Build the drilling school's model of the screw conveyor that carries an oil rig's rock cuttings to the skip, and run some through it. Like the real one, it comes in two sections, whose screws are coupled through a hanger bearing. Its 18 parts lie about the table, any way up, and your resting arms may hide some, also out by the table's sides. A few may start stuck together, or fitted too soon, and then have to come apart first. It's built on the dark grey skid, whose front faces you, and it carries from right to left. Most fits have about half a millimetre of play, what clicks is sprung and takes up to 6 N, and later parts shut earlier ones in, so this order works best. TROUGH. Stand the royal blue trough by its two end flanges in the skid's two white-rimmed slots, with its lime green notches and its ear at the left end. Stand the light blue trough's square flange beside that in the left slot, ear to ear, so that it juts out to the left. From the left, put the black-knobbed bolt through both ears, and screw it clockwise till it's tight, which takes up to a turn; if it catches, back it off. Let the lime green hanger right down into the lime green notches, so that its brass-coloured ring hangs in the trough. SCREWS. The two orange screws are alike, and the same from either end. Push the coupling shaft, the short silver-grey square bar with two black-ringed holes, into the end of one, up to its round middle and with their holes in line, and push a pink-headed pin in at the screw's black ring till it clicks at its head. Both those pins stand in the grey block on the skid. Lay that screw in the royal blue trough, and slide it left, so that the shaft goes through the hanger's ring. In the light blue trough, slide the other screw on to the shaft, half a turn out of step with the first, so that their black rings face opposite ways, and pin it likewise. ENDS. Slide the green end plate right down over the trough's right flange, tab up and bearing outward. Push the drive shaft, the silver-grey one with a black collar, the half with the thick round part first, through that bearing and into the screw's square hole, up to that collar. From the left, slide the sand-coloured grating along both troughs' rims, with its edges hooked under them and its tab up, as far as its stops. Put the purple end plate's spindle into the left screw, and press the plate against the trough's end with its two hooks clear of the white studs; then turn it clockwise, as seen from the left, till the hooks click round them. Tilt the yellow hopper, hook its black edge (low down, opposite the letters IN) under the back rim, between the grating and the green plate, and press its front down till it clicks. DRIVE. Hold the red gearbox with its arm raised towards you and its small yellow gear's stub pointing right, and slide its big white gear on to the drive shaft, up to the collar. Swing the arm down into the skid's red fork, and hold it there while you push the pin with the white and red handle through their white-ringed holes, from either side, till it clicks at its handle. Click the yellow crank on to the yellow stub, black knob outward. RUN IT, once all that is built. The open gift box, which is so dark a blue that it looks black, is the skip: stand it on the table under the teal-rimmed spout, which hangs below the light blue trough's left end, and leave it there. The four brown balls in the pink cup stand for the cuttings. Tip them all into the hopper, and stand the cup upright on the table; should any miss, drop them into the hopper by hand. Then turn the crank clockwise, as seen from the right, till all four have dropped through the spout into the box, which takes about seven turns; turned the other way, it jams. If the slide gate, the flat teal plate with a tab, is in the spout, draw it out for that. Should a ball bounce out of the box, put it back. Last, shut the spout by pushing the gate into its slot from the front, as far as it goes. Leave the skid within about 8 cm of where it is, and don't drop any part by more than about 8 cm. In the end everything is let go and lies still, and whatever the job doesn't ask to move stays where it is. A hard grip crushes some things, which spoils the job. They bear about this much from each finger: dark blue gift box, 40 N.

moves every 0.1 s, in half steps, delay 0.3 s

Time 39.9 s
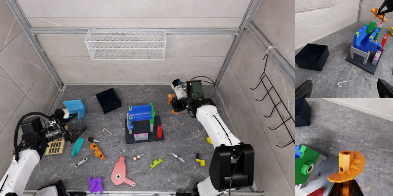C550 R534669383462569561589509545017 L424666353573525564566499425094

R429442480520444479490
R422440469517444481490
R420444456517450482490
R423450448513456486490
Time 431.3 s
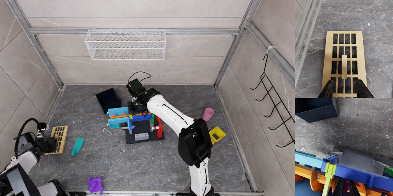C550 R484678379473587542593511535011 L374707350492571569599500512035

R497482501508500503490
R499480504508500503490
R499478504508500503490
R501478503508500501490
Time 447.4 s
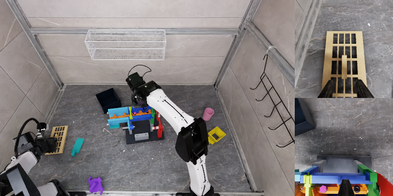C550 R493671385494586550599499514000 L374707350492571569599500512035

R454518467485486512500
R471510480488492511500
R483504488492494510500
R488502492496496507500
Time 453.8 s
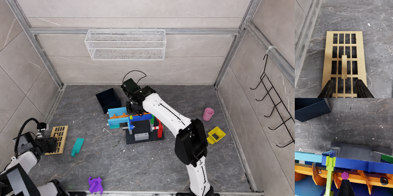C550 R484675376483590541597508523000 L374707350492571569599500512035

R498500518
R498506518
R495508521
R492506523506502502500
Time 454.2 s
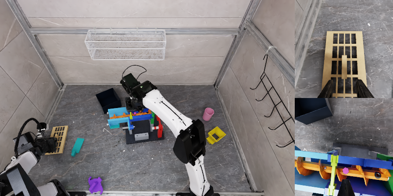C550 R485670376483590540597508523000 L374707350492571569599500512035

R492504525508502503500
R492502523508500503500
R493498521508500503500
R495496515506500502500
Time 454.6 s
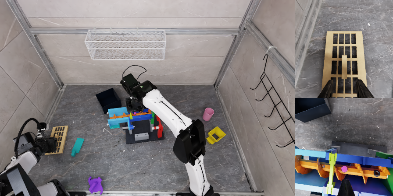C550 R485671376485591539597507522000 L374707350492571569599500512035

R497496509
R499496504
R501496503
hold
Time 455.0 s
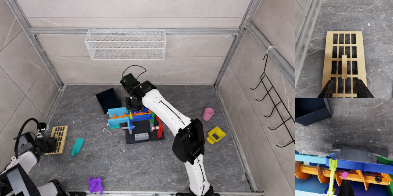C550 R484671378484590541597508522000 L374707350492571569599500512035

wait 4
L500514513500502500500
L499526521
L500530525500504500500
L499524527
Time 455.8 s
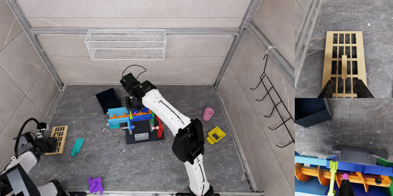C550 R484671379483589542597508523000 L374707350492571570599500512035

L495516526506500502500
L494512523506498502500
L494508517
L495510513
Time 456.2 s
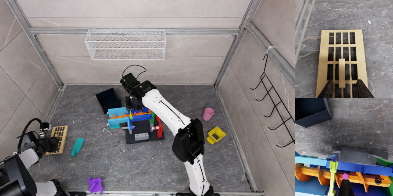C550 R484671379483589542597508523000 L374711352494573569599498510035

L495512513
L497516514
L497516514
L496510511
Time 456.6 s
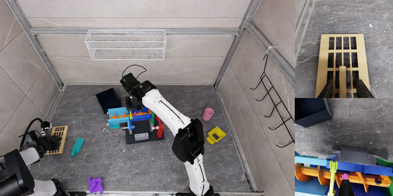C550 R484671379483589542597508523000 L374712355494571570599499510035

L495506509
L496502507
L496500505
L499502504
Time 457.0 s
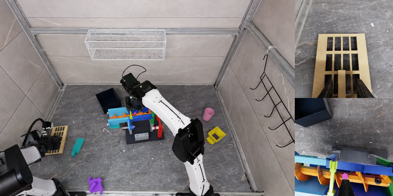C550 R484671379484589542597507523000 L374715356494572570599498510035

L499502502
hold
hold
hold
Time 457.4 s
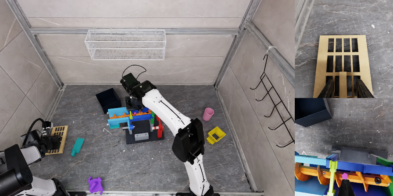C550 R484671379484589541597507523000 L373715357493571570599499511035

L500502500500500500465
L500502500500502500465
L500502500500502500484
L503502499500502500492
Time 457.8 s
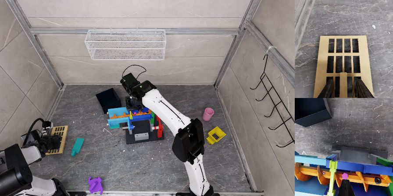C550 R484671379484589541597507523000 L373715357493571570599499511026

L501502498500500500492
L501502498500500500492
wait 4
R526460492503510499540 L503472499500502500492
R552424484505518498540 L505440498
R571408478505524498540 L518430502500514500492
R584408472507528498540 L526428511502524501492
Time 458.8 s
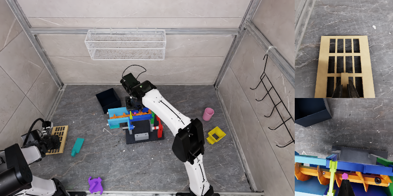C550 R484671379484589541597507523000 L373715357492571570599499511008

R588416465506530496540 L538446511498534499492
R563444471503522497525 L537472502496528499492
R567472472504524495508 L542472502498530499492
R577496471504528495500 L542466506500532500492
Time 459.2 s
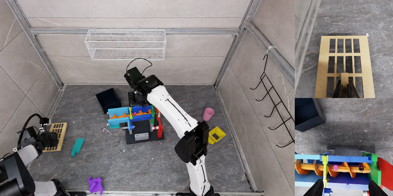C550 R493659377489588545599506513073 L374706358495570571600500507008

R596506467506534494500 L546456514504538501492
R570496482509526499500 L535456516506530502492
R563500490515526501500 L536458512506532500492
R560514493515526501500 L541460510504534499492
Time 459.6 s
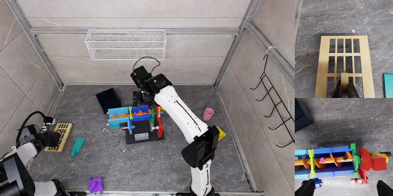C550 R503656372497589546600502502089 L380706357506573568600498494009

R575534485513530498500 L545456511504538499492
R557520494513526500500 L538460511504532499492
R556516498516526501500 L540466507503532499492
R558518497516526501500 L545470505501534498492
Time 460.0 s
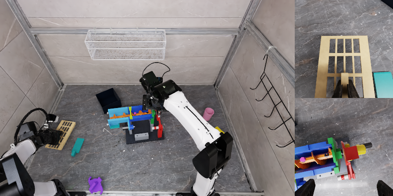C550 R513658369504588548600500492089 L383703359513573568598499482009

R574532487515530499500 L551466507501538498492
R558520492513524500500 L540470505501532496492
R555518493515524499500 L541470503501532496492
R559522495517526499500 L544470502499534496492
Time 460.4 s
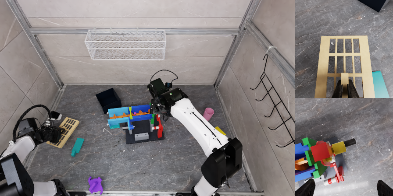C550 R525665366512586549598498478089 L389698361523572565594500466009

R575536485515530499500 L549466504499538496492
R558524490513524498500 L541468503501530496492
R558522492515524499500 L542470500501532496492
R560524493516524497500 L547470499499534496492
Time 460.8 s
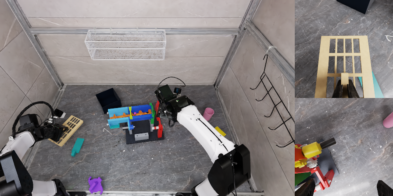C550 R534670364519585550594498467089 L393696362532572561588500453009

R577536484514530496500 L552466503499538496492
R560524491511524498500 L542468502502530494492
R558524492514524496500 L541468497500530494492
R560528491516524497500 L544470494498532493492
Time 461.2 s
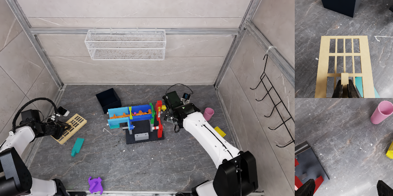C550 R542675362525583550591498458089 L397694363539573557582500443009

R576538482514528496500 L551464498498538493492
R560526487512522496500 L544468496500530494492
R558522492514522496500 L545468492500532494492
R560526491516524495500 L548468491498532493492
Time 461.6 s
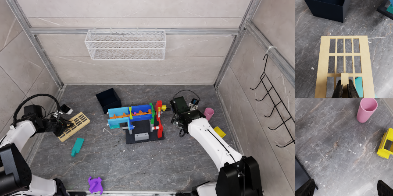C550 R554681359534581548584497446089 L403690364547573550572501431009

R575538483515528494500 L553464495498538493492
R560528487512522496500 L544468494498530493492
R558524490514522496500 L544466490496532492492
R562526492516524495500 L548466489496534492492
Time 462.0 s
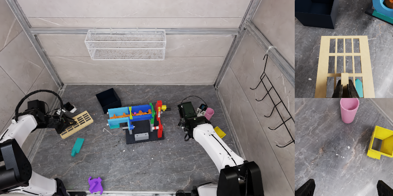C550 R564687356541579546577497436089 L407688365553573543562501421009

R571534484515526494500 L552462490497538490492
R567532485513524494500 L559460488497542490492
R554524491513520494500 L560458487495542490492
R539514496513514494500 L552462484492538491492
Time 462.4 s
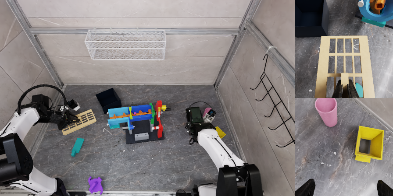C550 R574693354547577543568498427089 L412685367558573535549502413009

R533514496509510492500 L545466479492532491492
R530514493506510494500 L536472474492524491492
R528516493504508493500 L534474476492520491492
R526516492504508495500 L531474477493518489492
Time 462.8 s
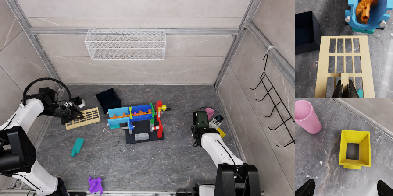C550 R582697352552575541560501420089 L418681369564573524532503405009

R520518492502506494500 L527474482493514489492
R513514494499504496500 L527474482493514489492
R506512494 L529472483492516491492
R504510493 L531472483492518491492
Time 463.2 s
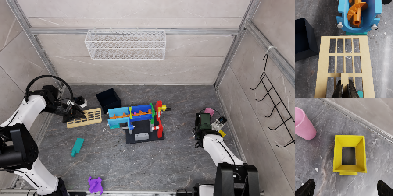C550 R586698352555573540557503418089 L421680369565574518523503403009

R504510493 L529474483492516491492
R504510493 L522478478491510490492
R504510493 L519480477491506490492
R504506495 L516480478491504490492
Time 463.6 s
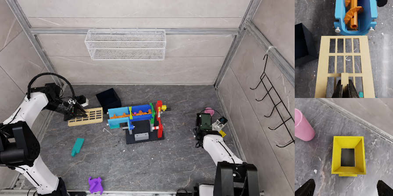C550 R587698352555573540556503417089 L423678369566574514517503402009

R501502496 L515480480493504489492
R501500498 L515480482493504489492
L515480482493504489492
L513482486492502491492
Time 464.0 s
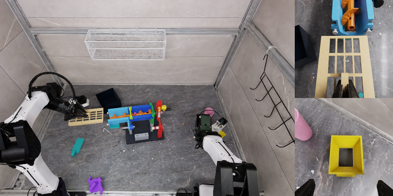C550 R587700351556572539556501417089 L424678369566574512515502401009

L509488486494502494492
L506494489495500496492
L504500493
hold
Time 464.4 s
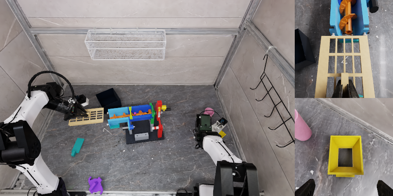C550 R587700351557572539556501417089 L425676368569572511514501401009

hold
hold
hold
hold
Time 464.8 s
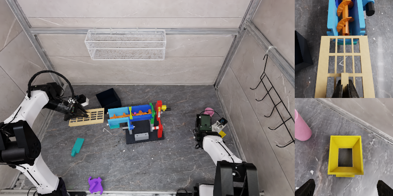C550 R587700351557572539556501417089 L426675367570571509513499401009

L504502499
L511502499496498499492
L510500501
L510500501
L511500499
L512500502
L512498502
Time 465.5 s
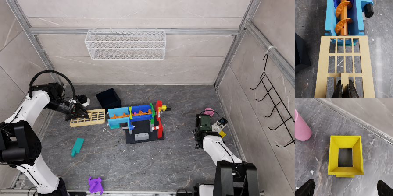C550 R587700351557572539556501417089 L427676366570571507513497401009

L509494505
L507494504503498499492
L505494504
L503494503
